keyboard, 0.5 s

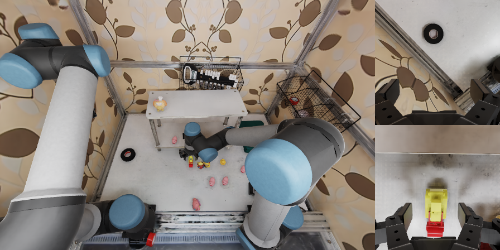R 26 842 454, 0 100 1, 100 0 5, 56. L -401 441 454, 0 100 -1, 73 -1 -68, 85. Camera 880, 1 76 65, 100 -1 0

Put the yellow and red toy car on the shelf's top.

R> f5
